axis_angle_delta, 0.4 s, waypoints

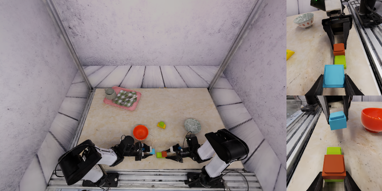R 139 -101 25, -2 94 -35, 100 2 0, 30. L 143 15 72, 11 -90 -42, -98 -3 -18, 31. Camera -95 51 895, 65 1 -76, 1 -100 0

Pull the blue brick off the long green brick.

right gripper: 0.0
left position: -0.5 0.6 -5.1; rotation: 0.09 0.99 -0.08 9.8; gripper: 0.0
